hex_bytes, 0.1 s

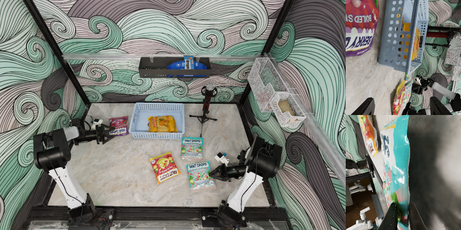R 205 881 312, -89 46 1, 46 89 -2, 13. L -355 812 536, 87 32 38, 28 -95 15, 62. Camera 912, 0 77 64, 100 0 0

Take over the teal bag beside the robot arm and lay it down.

8037E27EF800800800FFF7DF81080C7FF7FB7F84CB
